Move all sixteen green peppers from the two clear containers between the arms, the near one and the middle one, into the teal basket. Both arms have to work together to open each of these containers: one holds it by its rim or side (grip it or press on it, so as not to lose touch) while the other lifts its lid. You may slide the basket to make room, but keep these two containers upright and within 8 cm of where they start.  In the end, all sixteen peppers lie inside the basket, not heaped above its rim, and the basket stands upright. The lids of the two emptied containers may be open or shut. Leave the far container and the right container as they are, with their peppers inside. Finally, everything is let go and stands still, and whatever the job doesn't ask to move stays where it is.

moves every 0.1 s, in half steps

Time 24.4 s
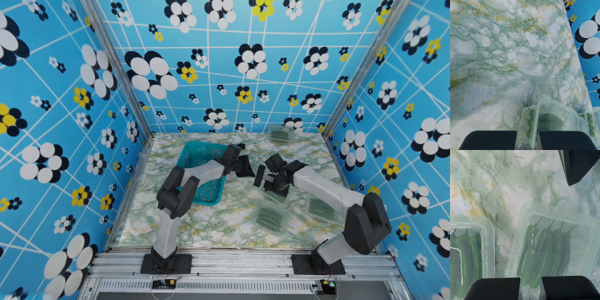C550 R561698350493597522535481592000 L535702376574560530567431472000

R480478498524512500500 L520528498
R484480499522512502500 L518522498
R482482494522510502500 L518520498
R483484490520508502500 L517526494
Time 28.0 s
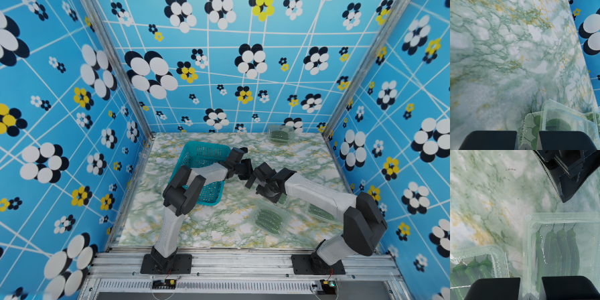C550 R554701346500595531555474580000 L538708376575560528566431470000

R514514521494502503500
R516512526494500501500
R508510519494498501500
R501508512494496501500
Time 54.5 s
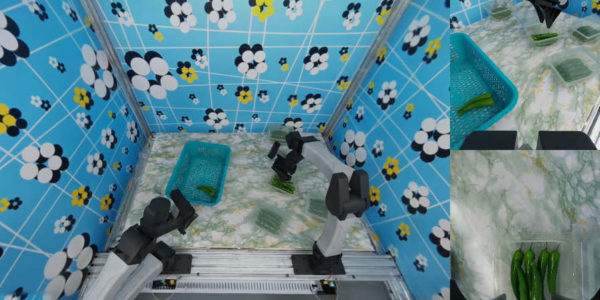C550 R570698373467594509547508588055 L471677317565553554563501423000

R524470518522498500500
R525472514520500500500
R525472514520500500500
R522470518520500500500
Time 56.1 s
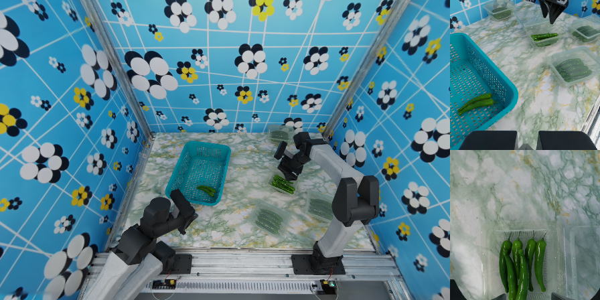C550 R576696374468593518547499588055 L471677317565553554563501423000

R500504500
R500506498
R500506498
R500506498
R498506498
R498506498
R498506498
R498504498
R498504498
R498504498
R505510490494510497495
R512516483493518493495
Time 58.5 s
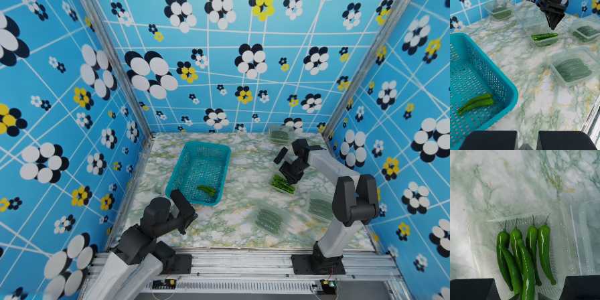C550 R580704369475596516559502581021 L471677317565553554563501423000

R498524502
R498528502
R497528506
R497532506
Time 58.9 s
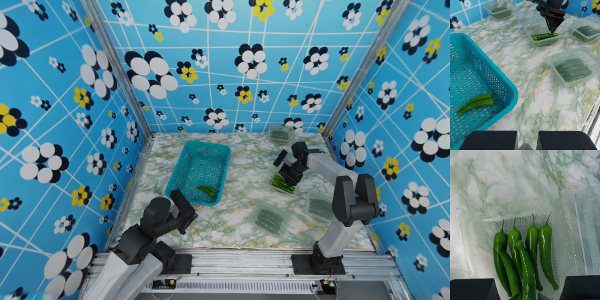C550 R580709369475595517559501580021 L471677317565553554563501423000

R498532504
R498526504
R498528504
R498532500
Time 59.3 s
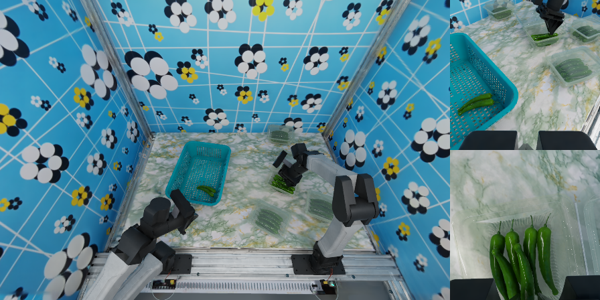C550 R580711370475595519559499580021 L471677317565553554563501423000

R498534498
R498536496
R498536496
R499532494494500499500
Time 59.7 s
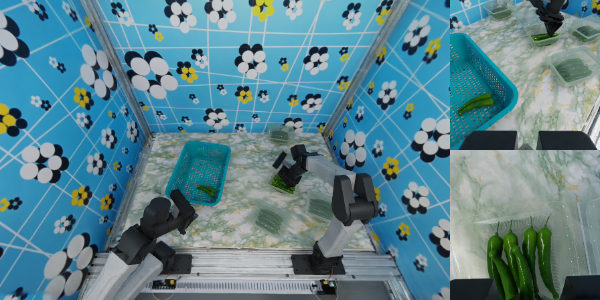C550 R580713370475595520560499580021 L471677317565553554563501423000

R499526494494500499500
R499522494494500499495
R498520496494500499495
R499522494494500499490
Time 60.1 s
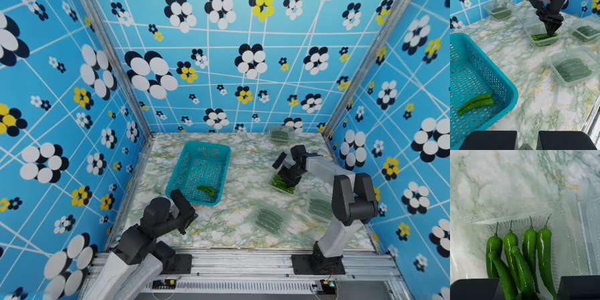C550 R580713370475595520560498580016 L471677317565553554563501423000

R499522494492500499491
R499520492494500499495
R499514492494500499493
R499512492494500499495
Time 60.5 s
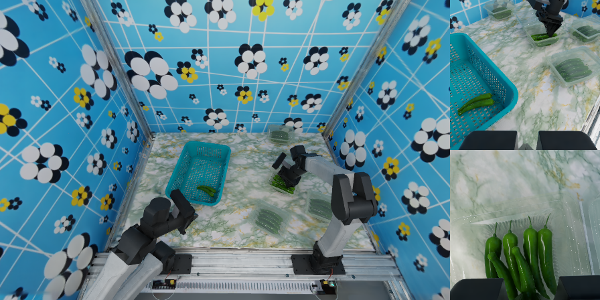C550 R580714370475595520560499580013 L471677317565553554563501423000

R499512492494500499495
R501512494494498499505
R501510494
R501510494
R501510494
R501510494
R501510492
R499510494
R499510494
R499510492
R501510492
R501510494
R501510494
R501510494
R499478494
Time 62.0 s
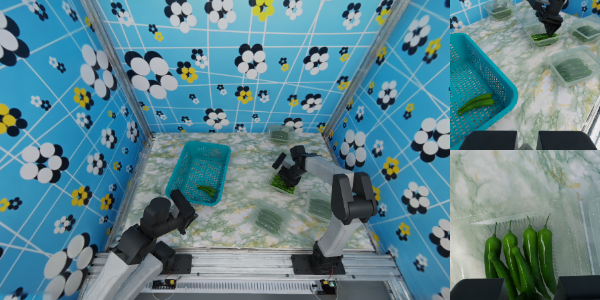C550 R580715370475595520560499580013 L471677317565553554563501423000

R496446496
R494416495
R492390499
R474384502502498502500
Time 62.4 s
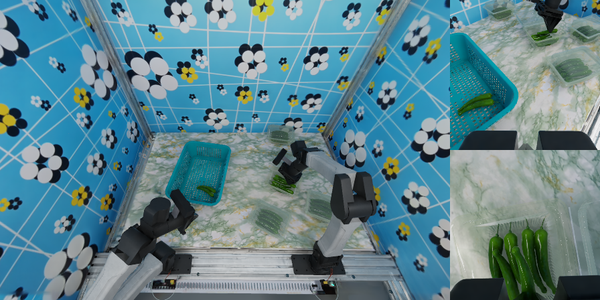C550 R579707372476595517560501580013 L471677317565553554563501423000

R456386496504496504500
R433404488503494508500
R421414485505494511500
R413420488509494513500
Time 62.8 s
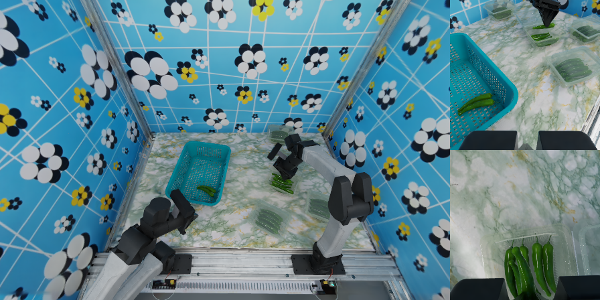C550 R570699372474595516557501582013 L471677317565553554563501423000

R410420492511494515500
R408418497512494517500
R405416501512494519500
R403420501512494521500
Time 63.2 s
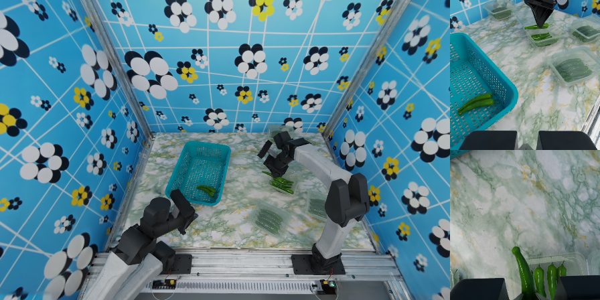C550 R559695372471594518555501584013 L471677317565553554563501423000

R402426499510494521500
R402436497508494521500
R400444499506494521500
R400450501506494521500
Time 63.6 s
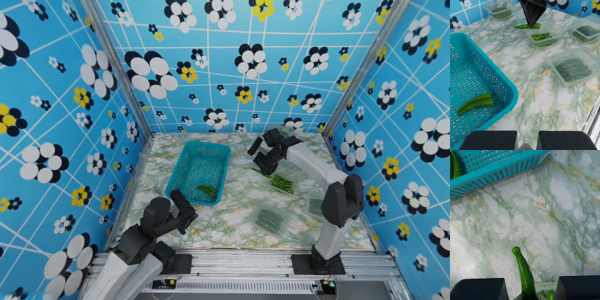C550 R543689373464591521551501586013 L471677317565553554563501423000

R397452502508492521500
R395452504510492521500
R393452510512492523500
R390450514514492523500
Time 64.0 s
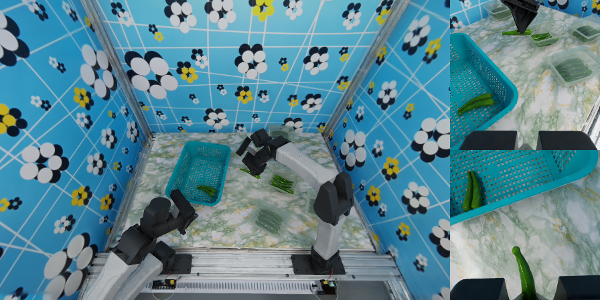C550 R529688372459589520548502588013 L471677317565553554563501423000

R390452514514492523500
R390450514514492523500
R390450512514492525500
R390450512514492525500
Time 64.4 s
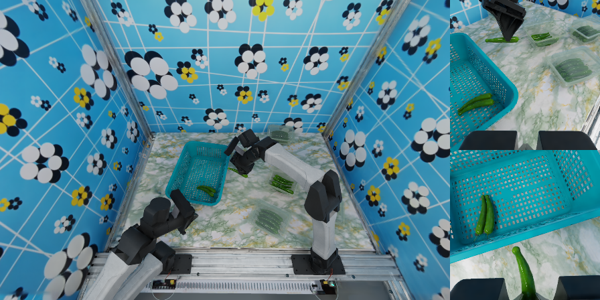C550 R515687373453586521544502590013 L471677317565553554563501423000

R390450512514492525500
R388448512512492525500
R389448510512492525500
R391448508512492523500
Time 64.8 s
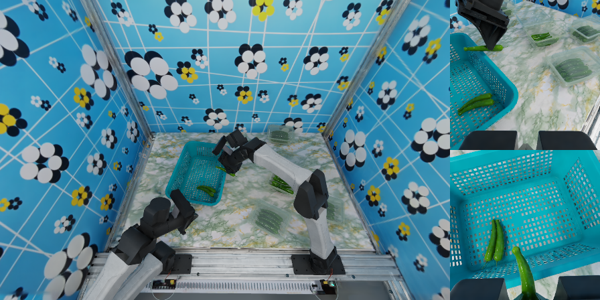C550 R502687375448582522542502591013 L471677317565553554563501423000

R393448504512490523500
R393452504512490523500
R395456504512490523500
R405478503508492517500
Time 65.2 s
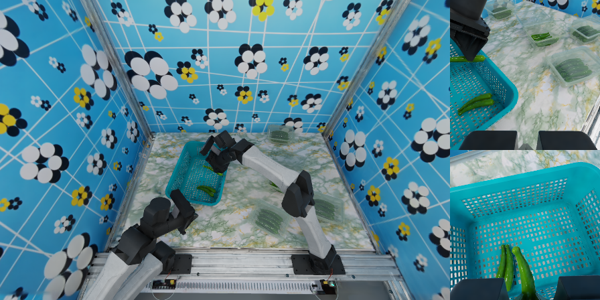C550 R485687376441578523537501593013 L471677317565553554563501423000

R415496502507492513500
R440522500502494502500
R462538498500496496500
R480546500499498490500
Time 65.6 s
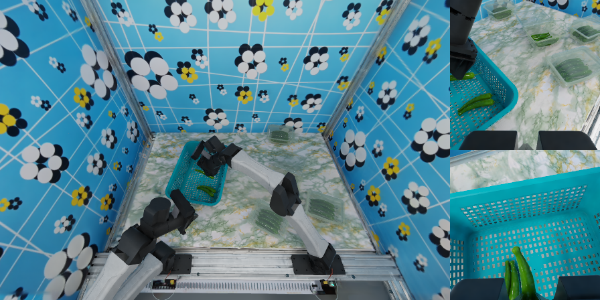C550 R476696376441578520534502594013 L471677317565553554563501423000

R492550497497500488500
R494544499499500488500
R499542494499498488500
R497534494501498492500
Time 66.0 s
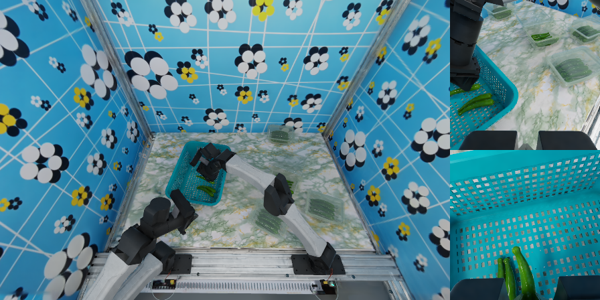C550 R475710376448584518535502593013 L471677317565553554563501423000

R495528493501496494500
R494508495
R494498497
R492486499504496500526
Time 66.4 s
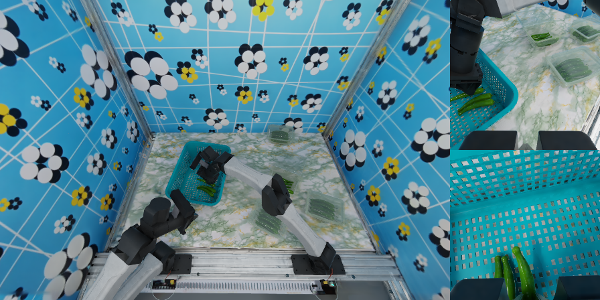C550 R476714376450585516536503593013 L471677317565553554563501423000

R492480499506496503526
R490480499506496503517
R490478499506496503500
R490478499506496503500
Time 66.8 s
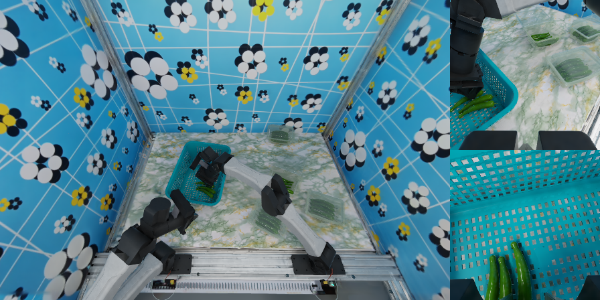C550 R476714375451585517535502593039 L471677317565553554563501423000

R492478501504496502500
R494478503
R495446508507498509500
R500424504509500511500
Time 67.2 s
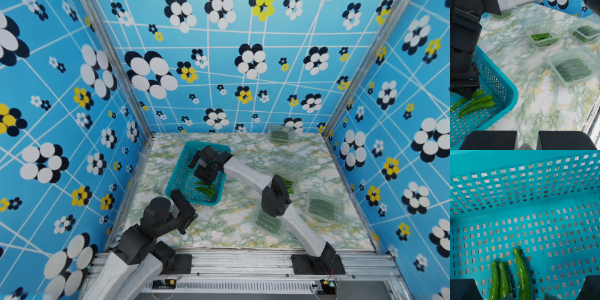C550 R474711376449584518534500594039 L471677317565553554563501423000

R514392497507500513500
R529354495506502517500
R547342496506502519516
R561350492504502518516
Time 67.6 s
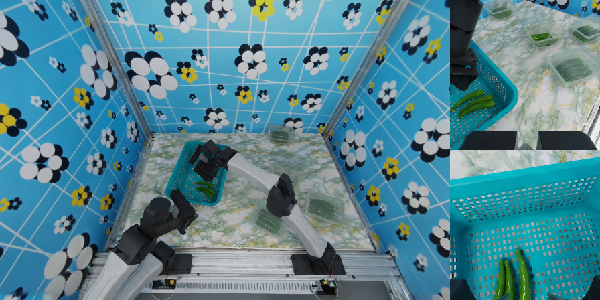C550 R476697375444580522534498594051 L471677317565553554563501423000

R583392498499502510508
R592430505494504501500
R598466507492504495500
R605486498489502491500
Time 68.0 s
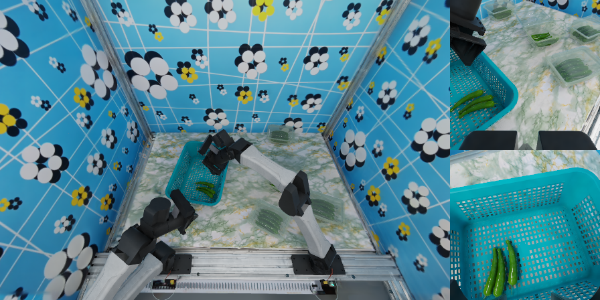C550 R485686378443578525537497593054 L471677317565553554563501423000

R608490488489500491500
R605478490490500495500
R603468494494500497500
R601464495496500500500
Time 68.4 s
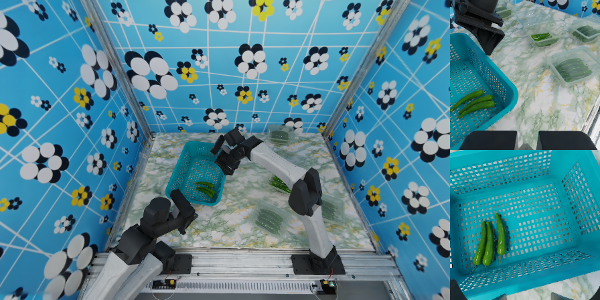C550 R500689379449583522539499592054 L471677317565553554563501423000

R601468493496500498500
R599476489494500497500
R599480489492500497500
R600482487492500497500
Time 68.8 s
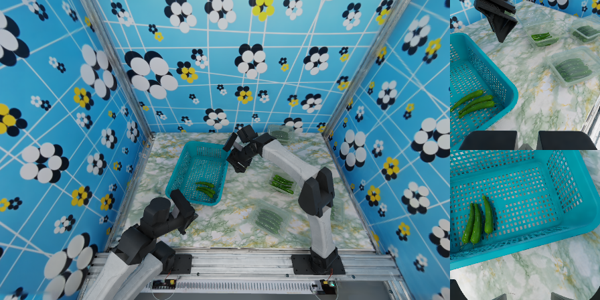C550 R516687381452585523541499591054 L471677317565553554563501423000

R602480487492500495500
R602480485492500495500
R600478483492500497500
R600480481492500497500
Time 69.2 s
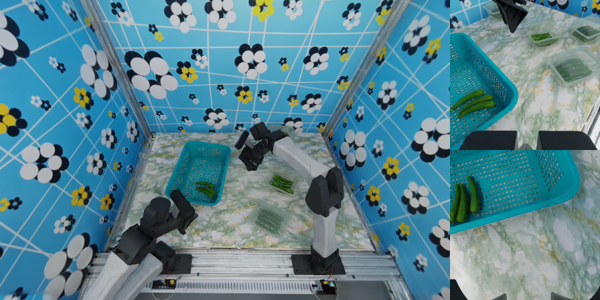C550 R531687383456587522543499590054 L471677317565553554563501423000

R600482479492500497500
R598484479492500495500
R597488477492500495500
R597492475492500495500
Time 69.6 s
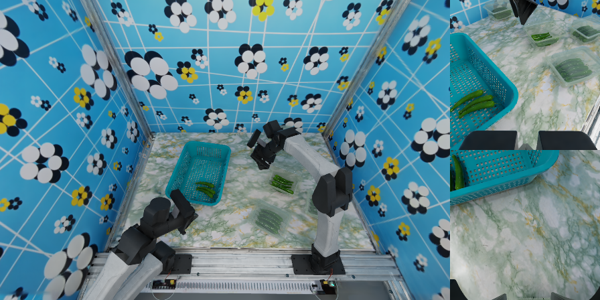C550 R545687384460589522545498589054 L471677317565553554563501423000

R595498469492500497500
R594502465492500497500
R590508460492500497500
R584510460494500497500
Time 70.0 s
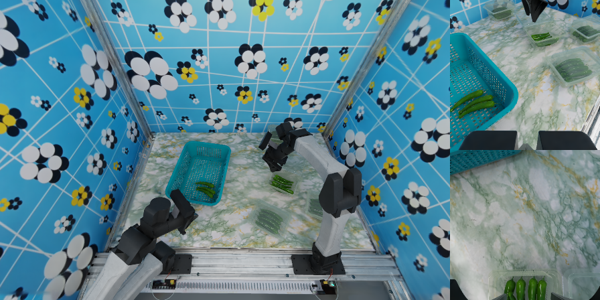C550 R558690383464591520547499588054 L471677317565553554563501423000

R555502465
R549502468498500500500
R543502472
R547506470500500500500
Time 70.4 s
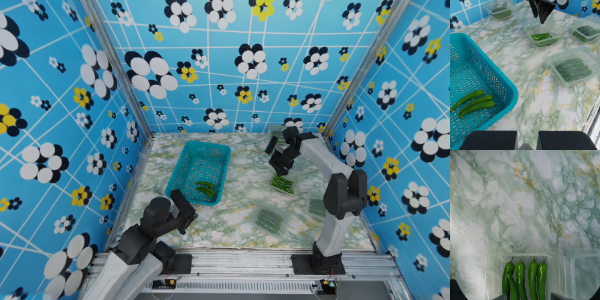C550 R567694378467593515546502589054 L471677317565553554563501423000

R538500479
R531496487506502503500
R525494490508502503500
R527492490508502503500
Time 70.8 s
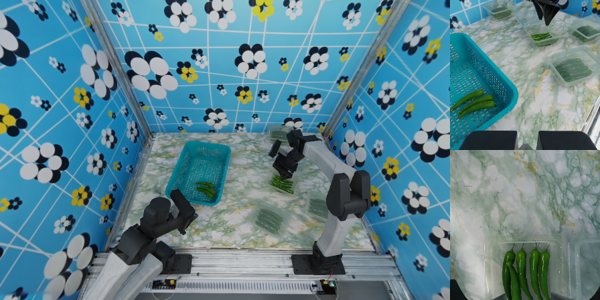C550 R572697375468594513547503588054 L471677317565553554563501423000

R527492494508502503500
R524492496508502503500
R523492494508502503500
R521492494508504503500
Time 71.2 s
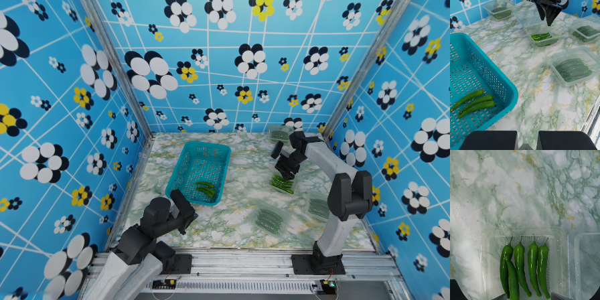C550 R574698375469594513547504588054 L471677317565553554563501423000

R521492494508504503500
R516488496508504503500
R512486497508502503500
R510484499510502503500
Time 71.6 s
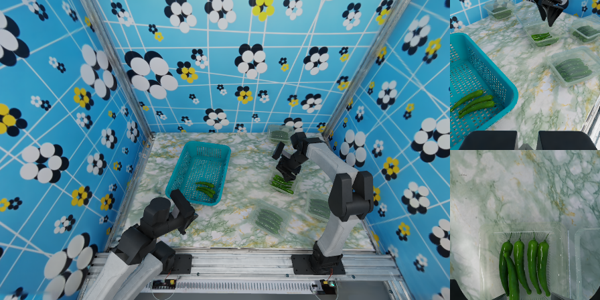C550 R576699374469594513547504588054 L471677317565553554563501423000

R510484499510502503500
R510484499508504503500
R508484499508504503500
R506486499506502503500
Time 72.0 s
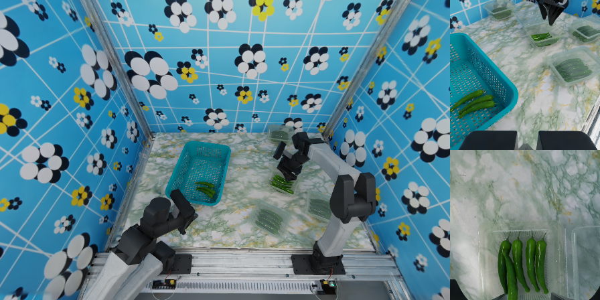C550 R577697374469594516548501588054 L471677317565553554563501423000

R502492498
hold
hold
R498504498
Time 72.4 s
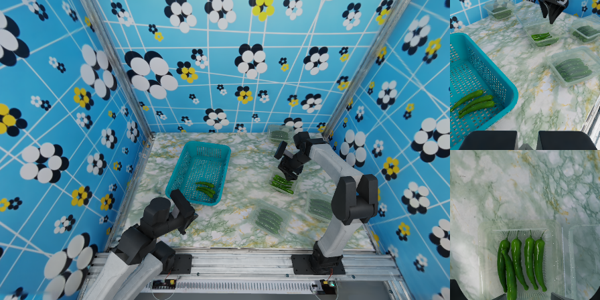C550 R577697374469593517548500588054 L471677317565553554563501423000

hold
hold
hold
hold
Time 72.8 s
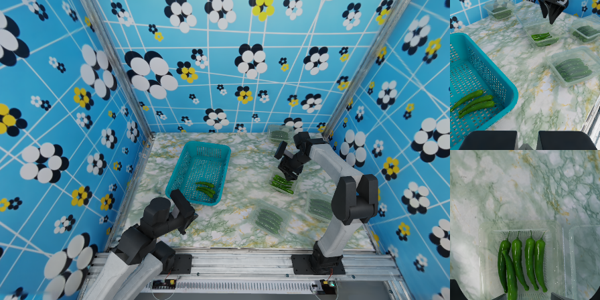C550 R577697374468593517548500588054 L471677317565553554563501423000

R497510516507500487495
R495518534517500473495
R497530532517502473490
R496538524512502479490
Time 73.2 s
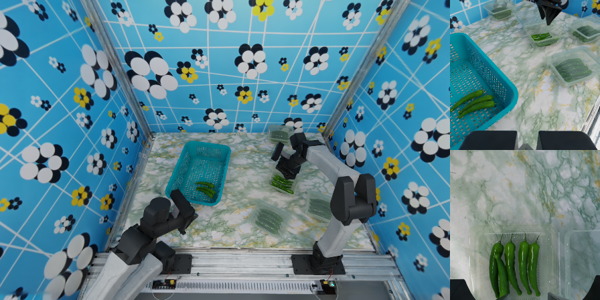C550 R576698376473594521546493589046 L471677317565553554563501423000

R502530516505506486495
R507518513503508490500
R505510513503506492496
R503512506501506494493
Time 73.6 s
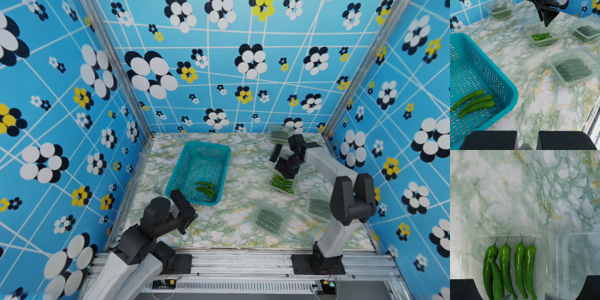C550 R576701378476594524545489589035 L471677317565553554563501423000

R502512502499506494495
R502512500497506494500
R500530498496504496500
R498548500
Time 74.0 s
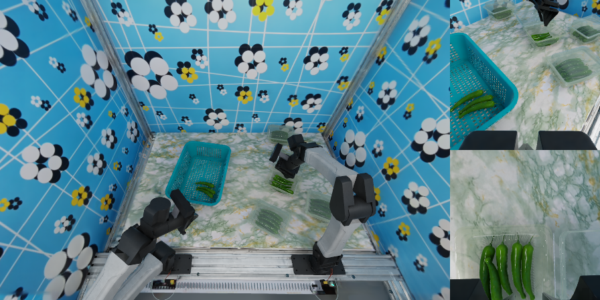C550 R577701379478594526547487587033 L471677317565553554563501423000

R496564498
R498564500
R496546504
R495534510
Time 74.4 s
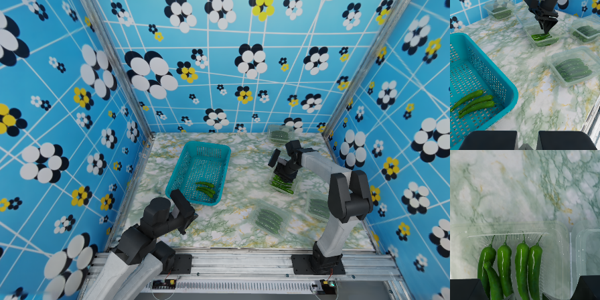C550 R577710377479595523547490588033 L471677317565553554563501423000

R495530512
R495532508
R496530502
R496528500
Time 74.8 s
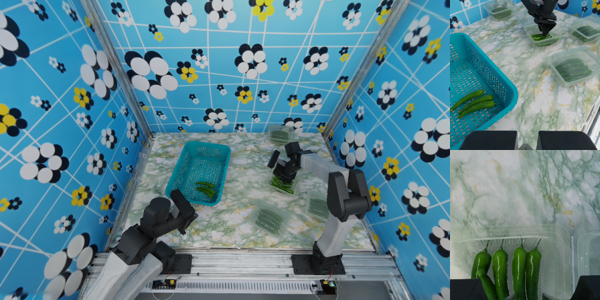C550 R577713378478595525547488587033 L471677317565553554563501423000

R496526500
R496526502
R496526500
R496526498
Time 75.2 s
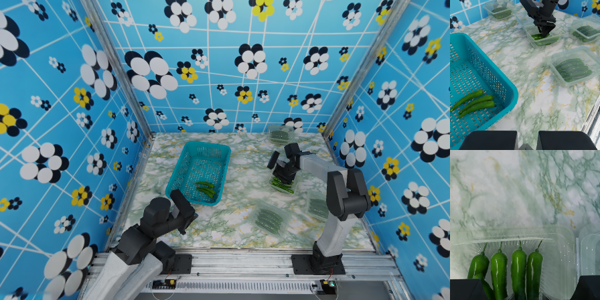C550 R577715379478594525547487587033 L471677317565553554563501423000

R496522498
R496520496
R496516498498500500495
R496514498498500500495
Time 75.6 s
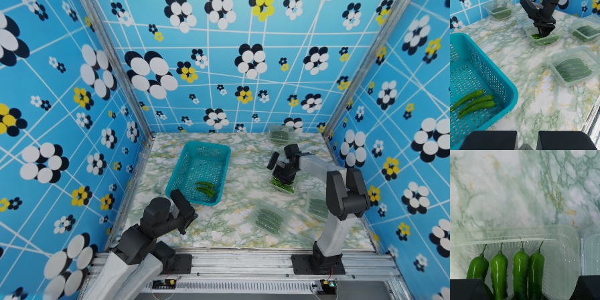C550 R577716379478594525547487587031 L471677317565553554563501423000

R496512496496500500490
R496512496496500500490
R496510496496500500490
R498510496496500500490
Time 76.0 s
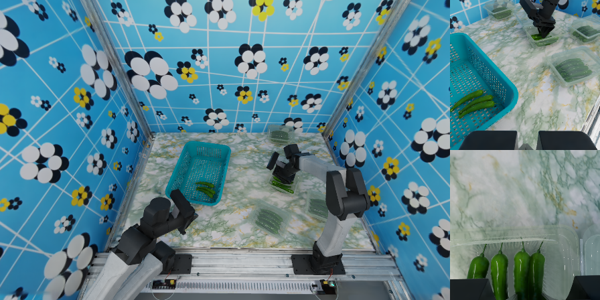C550 R577716379479594526547487587026 L471677317565553554563501423000

R498510496496500500490
R498510496496500500495
R498510496496500500495
R498508498496500500495
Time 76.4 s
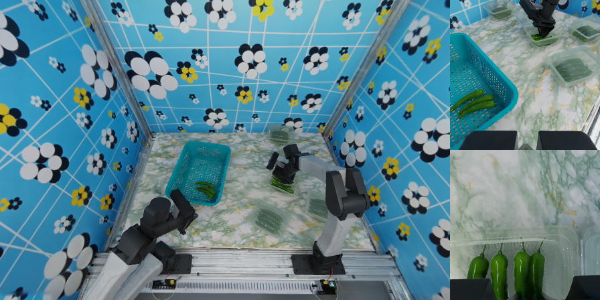C550 R577717379479594526547487587025 L471677317565553554563501423000

R500508496496500500505
R500508496
R500508498
R500508496
R500508496
R500508496
R500508496
R500508496
R500508496
R500508496
R500508496
R500508496
R499478492
R499446488
R499416484
R498388484
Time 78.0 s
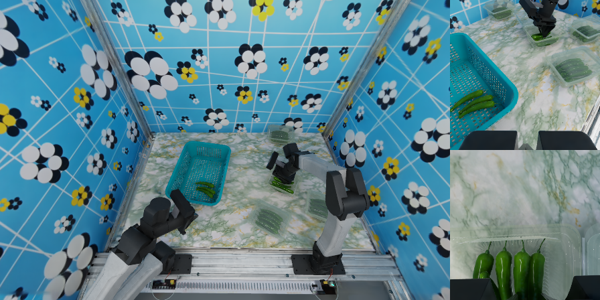C550 R577715377480595523547489588025 L471677317565553554563501423000

R487370489504500504500
R477358490507500507500
R455368492511500511500
R438382494511502515500
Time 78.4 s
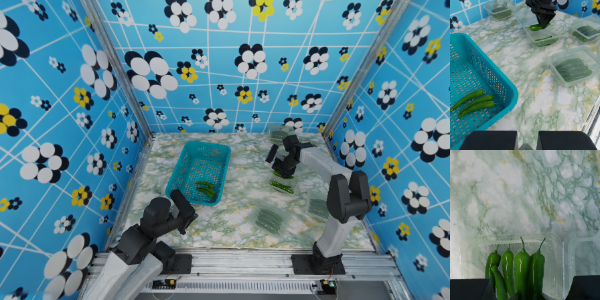C550 R572702379479595523547489588025 L471677317565553554563501423000

R424398495510502519500
R420406497508502521500
R418408500510504523500
R417412502510504523500
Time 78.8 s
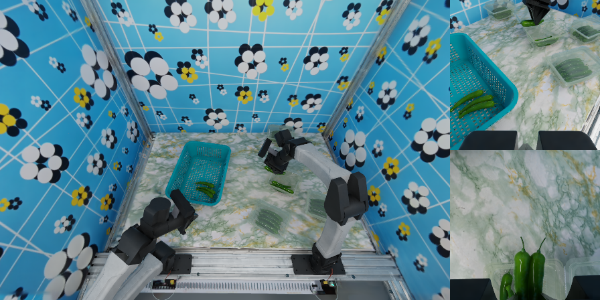C550 R561694380473593526548489587025 L471677317565553554563501423000

R417418502508504523500
R418424500506504523500
R417432502506504523500
R417442502504504522500
